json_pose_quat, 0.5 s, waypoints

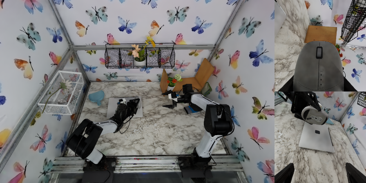R 387 -139 176, 13 95 -27, 94 -3 35, 88. L 365 58 173, 76 -62 -19, 16 -10 98, 62. Camera -119 65 884, 64 -1 -77, -1 -100 0
{"right": {"position": [0.387, -0.139, 0.176], "rotation": [0.305, -0.493, -0.628, -0.520], "gripper": 0.088}, "left": {"position": [0.365, 0.058, 0.173], "rotation": [0.578, 0.692, 0.341, 0.267], "gripper": 0.062}}

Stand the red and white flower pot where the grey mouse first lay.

{"right": {"position": [0.431, -0.274, 0.174], "rotation": [0.232, -0.594, -0.459, -0.618]}, "left": {"position": [0.385, 0.092, 0.150], "rotation": [0.405, 0.824, 0.243, 0.311], "gripper": 0.051}}
